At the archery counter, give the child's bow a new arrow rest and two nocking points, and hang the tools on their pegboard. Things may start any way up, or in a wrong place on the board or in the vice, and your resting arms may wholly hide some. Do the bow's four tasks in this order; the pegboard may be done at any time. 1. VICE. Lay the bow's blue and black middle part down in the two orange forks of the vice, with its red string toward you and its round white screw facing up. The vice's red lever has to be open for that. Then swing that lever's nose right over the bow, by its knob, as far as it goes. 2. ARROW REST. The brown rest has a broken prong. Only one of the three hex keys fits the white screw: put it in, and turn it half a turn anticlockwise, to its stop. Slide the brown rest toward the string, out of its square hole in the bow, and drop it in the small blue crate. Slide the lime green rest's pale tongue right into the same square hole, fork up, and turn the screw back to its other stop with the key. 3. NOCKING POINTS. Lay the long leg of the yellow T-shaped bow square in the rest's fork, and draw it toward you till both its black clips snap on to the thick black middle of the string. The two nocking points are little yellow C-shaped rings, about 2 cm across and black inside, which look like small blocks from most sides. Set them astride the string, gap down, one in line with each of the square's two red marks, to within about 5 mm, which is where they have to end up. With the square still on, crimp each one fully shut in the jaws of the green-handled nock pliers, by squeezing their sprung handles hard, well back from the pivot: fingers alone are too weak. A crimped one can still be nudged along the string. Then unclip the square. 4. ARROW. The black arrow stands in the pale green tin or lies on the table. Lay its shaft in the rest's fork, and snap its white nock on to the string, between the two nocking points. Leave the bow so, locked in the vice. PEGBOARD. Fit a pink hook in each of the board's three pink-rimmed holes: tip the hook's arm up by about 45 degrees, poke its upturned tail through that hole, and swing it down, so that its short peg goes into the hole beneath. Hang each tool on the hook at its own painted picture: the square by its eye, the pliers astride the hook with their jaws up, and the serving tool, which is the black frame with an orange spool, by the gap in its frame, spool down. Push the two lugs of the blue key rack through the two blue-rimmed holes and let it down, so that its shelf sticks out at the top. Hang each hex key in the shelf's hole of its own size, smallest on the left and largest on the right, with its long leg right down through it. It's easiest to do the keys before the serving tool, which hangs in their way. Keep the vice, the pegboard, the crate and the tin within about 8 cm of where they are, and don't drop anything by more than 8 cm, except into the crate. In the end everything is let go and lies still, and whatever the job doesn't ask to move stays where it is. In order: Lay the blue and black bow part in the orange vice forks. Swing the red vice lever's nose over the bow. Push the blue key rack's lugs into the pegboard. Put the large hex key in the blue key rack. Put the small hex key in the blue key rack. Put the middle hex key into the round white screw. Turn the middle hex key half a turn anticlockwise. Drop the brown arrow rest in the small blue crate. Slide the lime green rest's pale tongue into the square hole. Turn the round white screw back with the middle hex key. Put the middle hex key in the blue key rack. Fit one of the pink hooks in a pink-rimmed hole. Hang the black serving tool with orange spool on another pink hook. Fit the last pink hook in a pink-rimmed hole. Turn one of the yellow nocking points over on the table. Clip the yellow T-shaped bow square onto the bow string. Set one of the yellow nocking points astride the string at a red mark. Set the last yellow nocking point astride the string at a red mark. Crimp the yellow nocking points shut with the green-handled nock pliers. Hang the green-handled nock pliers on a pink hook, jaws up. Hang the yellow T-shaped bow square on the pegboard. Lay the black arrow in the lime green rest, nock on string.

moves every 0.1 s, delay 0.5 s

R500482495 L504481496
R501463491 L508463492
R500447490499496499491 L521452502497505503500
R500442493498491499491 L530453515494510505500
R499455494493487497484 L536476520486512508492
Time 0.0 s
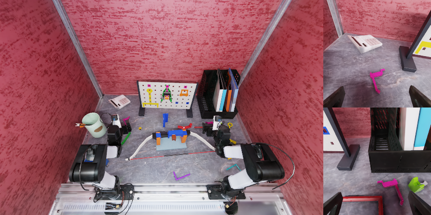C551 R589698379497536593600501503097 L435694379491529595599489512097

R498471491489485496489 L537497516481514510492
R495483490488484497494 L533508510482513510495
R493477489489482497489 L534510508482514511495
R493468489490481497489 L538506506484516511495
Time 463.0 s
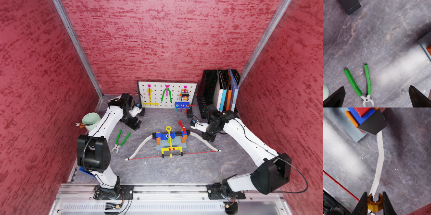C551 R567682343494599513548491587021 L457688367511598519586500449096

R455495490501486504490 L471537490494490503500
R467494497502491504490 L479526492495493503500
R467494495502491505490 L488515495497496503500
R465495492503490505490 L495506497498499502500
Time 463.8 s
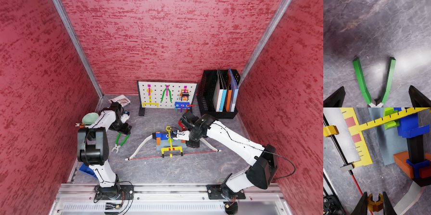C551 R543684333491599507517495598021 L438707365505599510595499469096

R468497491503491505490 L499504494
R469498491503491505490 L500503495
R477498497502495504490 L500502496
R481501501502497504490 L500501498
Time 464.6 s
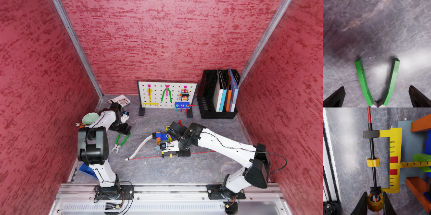C551 R528687321488599504493495600021 L437708365503599510595500470096

R492507505
R492508505
R492508505
R492506505
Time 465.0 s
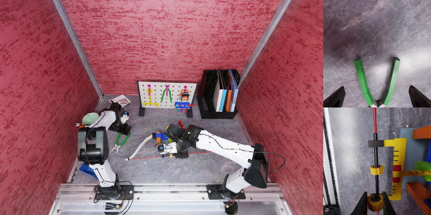C551 R525688320486599505491494599021 L437709365503600509595500470096

R492503505
R492501505
R492499505
R492500505
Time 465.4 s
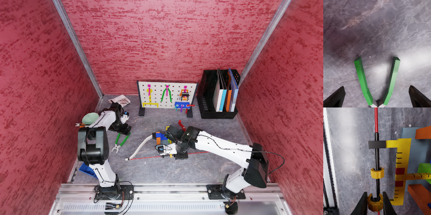C551 R525691320487599505491494599021 L437709365503600509595500470096

R493499504
R493499504
R495497503
R496496503
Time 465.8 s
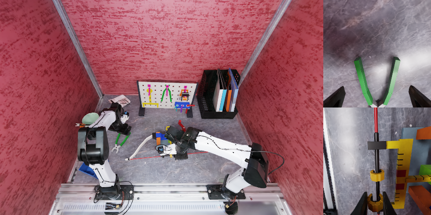C551 R525692320486599505491494599021 L437709365503600509595500470096

R497496503
R497496502
R498497502
hold
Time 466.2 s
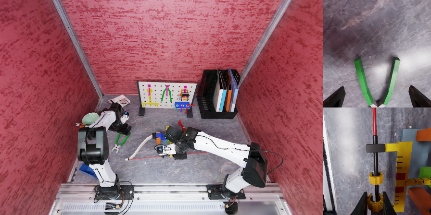C551 R524693320486599505491494599021 L437709365503600509595500470096

hold
hold
hold
R501502501
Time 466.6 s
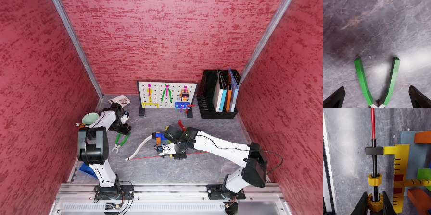C551 R523692320484599505491493599021 L437709365503600509595500470096

R502504501
R502506501
R502508500499499499490
R503510500498499498490
R505511499497500497490
R505511499498500497490
R505510499498500497490
R505510499498500497490
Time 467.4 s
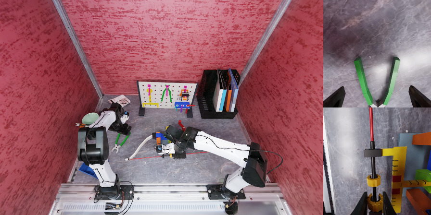C551 R522692321483598506491493599021 L437709365503600509595500470096

R505511499498500497490
R505511499498500497490
R505510499498500497490
R506509499498500497490
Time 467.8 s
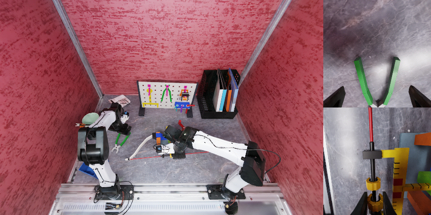C551 R522693321485599504490494599021 L437709364503600509595500470096

R506507499
R506505499
R506505499
R506505499
